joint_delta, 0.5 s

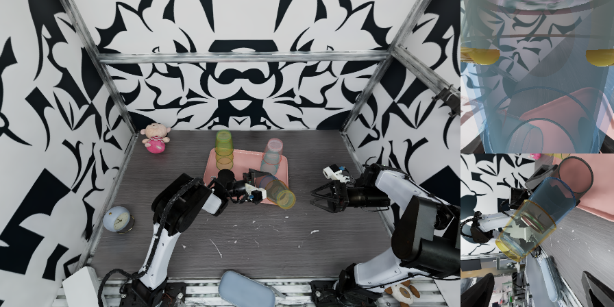R joints -18 95 62 -90 -71 -45, 251 -222 185, 14 95 -28, 13 -30 -95, 89. L joints -35 128 58 67 44 51, 355 -89 95, 19 -98 -6, -66 -8 -75, 80. Camera -52 64 802, 62 -1 -78, -1 -100 0

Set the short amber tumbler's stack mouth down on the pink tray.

R493488505486531512501 L523448431558397270459
